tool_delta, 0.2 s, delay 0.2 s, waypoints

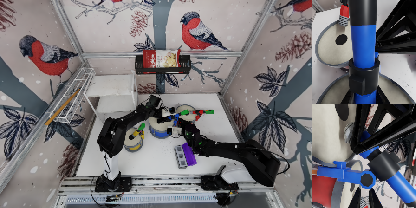R 159 712 464, -20 28 94, -6 -96 27, 14. L 91 721 488, 76 63 13, 0 20 -98, 29. Camera 879, 0 76 65, 100 0 0

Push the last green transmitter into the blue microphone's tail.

R506496500502503499499 L542500498504502515471
